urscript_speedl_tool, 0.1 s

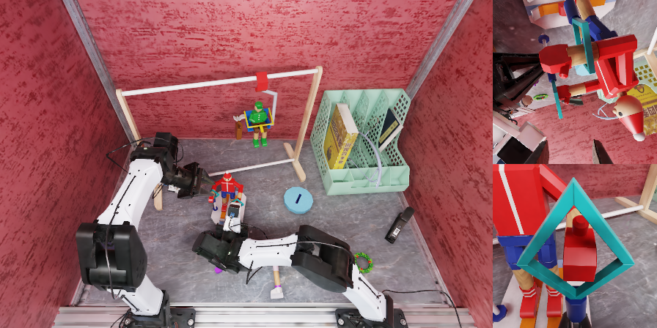R -19 799 428, 16 25 96, 99 0 -16, 4. L -100 671 449, 70 70 14, 8 -28 96, 34. Camera 890, 1 77 63, 100 -2 0

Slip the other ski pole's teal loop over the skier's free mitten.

speedl(in_tool([0.000, 0.000, 0.000, 0.00, 0.00, 0.00]), a=5) # right
rq_move(255) # right
speedl(in_tool([0.000, 0.000, 0.000, 0.00, 0.00, 0.00]), a=5) # left
rq_move(159) # left
